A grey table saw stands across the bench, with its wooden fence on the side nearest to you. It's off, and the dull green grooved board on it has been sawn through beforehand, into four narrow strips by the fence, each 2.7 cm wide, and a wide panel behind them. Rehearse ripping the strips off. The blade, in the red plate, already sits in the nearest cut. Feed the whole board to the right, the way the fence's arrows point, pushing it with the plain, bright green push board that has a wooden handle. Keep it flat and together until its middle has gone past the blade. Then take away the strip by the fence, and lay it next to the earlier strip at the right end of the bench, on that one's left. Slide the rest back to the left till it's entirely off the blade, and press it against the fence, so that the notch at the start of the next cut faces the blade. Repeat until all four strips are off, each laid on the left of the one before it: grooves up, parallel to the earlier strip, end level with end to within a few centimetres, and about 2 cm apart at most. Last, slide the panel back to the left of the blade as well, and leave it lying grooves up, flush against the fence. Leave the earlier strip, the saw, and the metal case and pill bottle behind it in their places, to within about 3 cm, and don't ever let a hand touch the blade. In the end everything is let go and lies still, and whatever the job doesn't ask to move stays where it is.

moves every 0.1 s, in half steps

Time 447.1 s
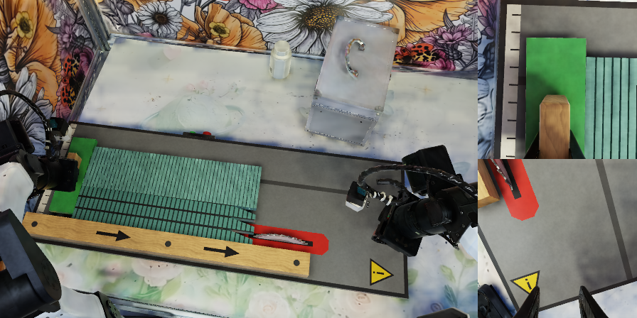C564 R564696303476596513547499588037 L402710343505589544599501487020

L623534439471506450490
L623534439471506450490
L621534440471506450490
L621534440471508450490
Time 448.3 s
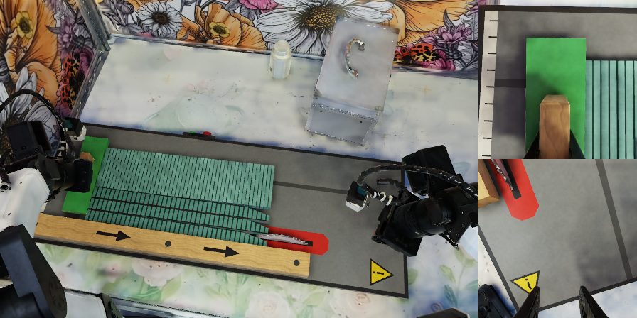C564 R564696303476596513547499588037 L410709343504589546599503487020

L624538435469510451490
L622540435469512451490
L622540435469512451490
L626538433467512451490
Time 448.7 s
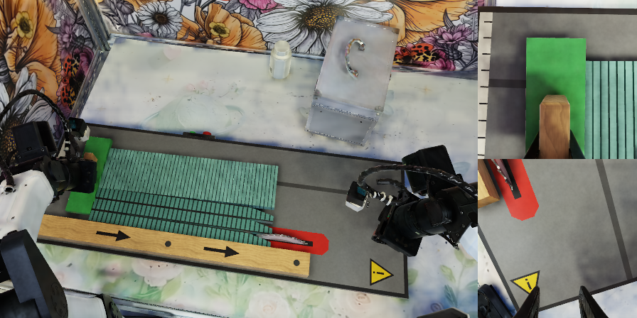C564 R564696303476596513547499588037 L412709343503589546599504487020

L624540433467512451490
L622540433466512449490
L622542433466512449490
L628540432466514449490
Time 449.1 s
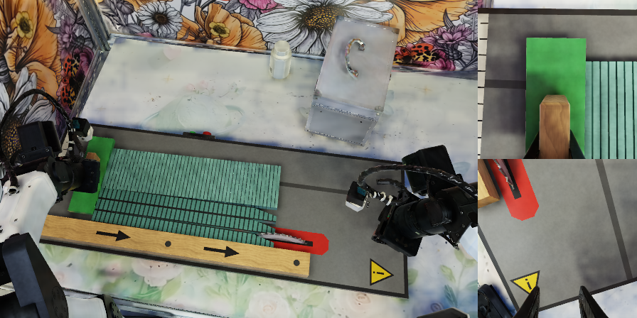C564 R564696303476596513547499588037 L414708343502589546599504487020

L628540432466514449490
L624540431466512449490
L626540431468514449490
L630540430469514451490
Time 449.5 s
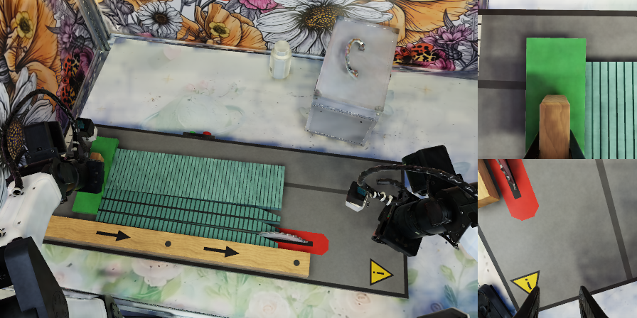C564 R564696303476596513547499588037 L416708343502588547599504487020

L628540430467514451490
L624542431466514449490
L624542431464516449490
L628542430467516451490
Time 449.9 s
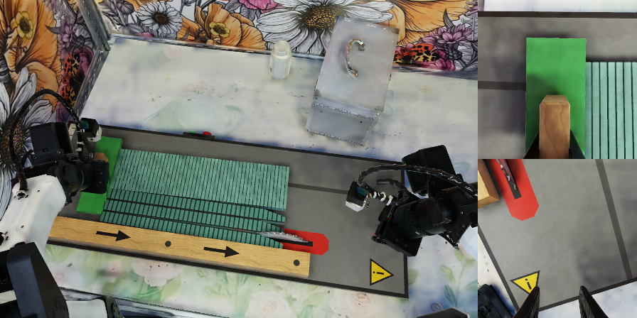C564 R564696303476596513547499588037 L418708342502588547599504487020

L626542431467516451490
L623542429467516451490
L623540429465516451490
L628540430467518451490
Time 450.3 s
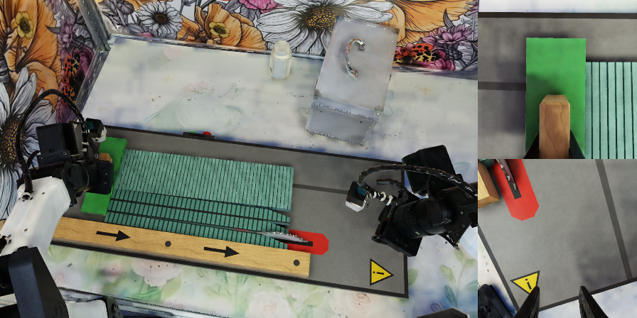C564 R564696303476596513547499588037 L421708342502588547599504487020

L626540431465518453490
L627540428467518453490
L630540430467518453490
L621538429467518453490
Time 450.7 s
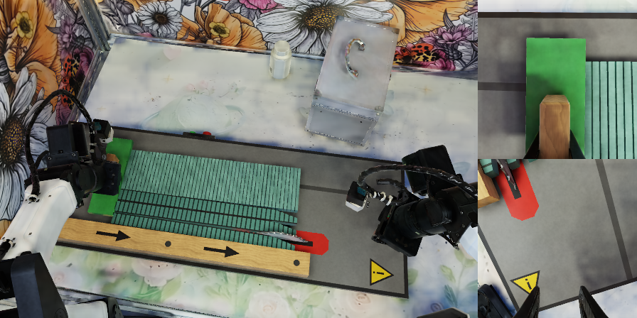C564 R564696303476596513547499588037 L425708341503588547599504486020

L622538431468518455490
L624536433468520455490
L628534432468520457490
L632534434470520457490
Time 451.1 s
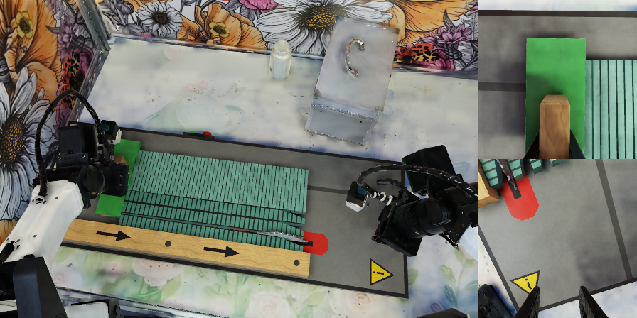C564 R564696303476596513547499588037 L430709341504588546599503486020

L632530434470518457490
L633528435472518456490
L631526438472518458490
L629524438472518458490
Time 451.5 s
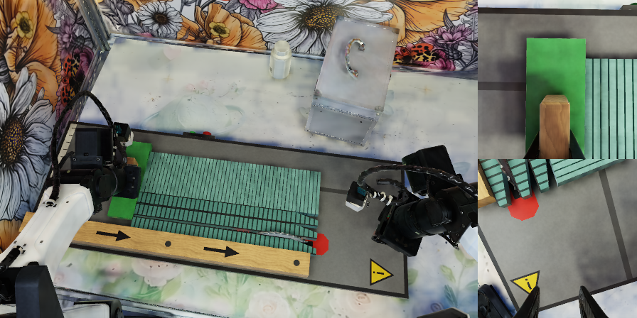C564 R564696303476596513547499588037 L436709339506589546599501485020

L628522442474518460490
L626520443474518460490
L626520443474518460490
L627518447476518460490
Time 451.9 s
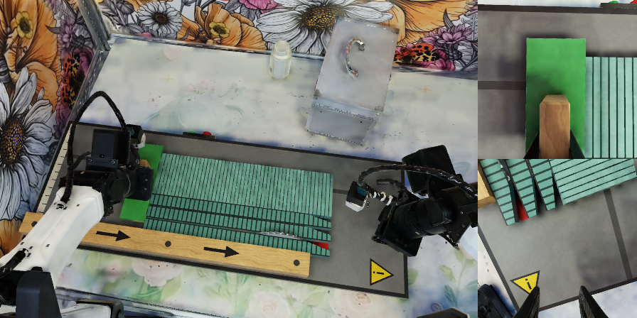C564 R564696303476596513547499588037 L443709338508589545599499485020

L625514449477518461490
L625512451479518461490
L624510453479518461490
L624508457479518461490
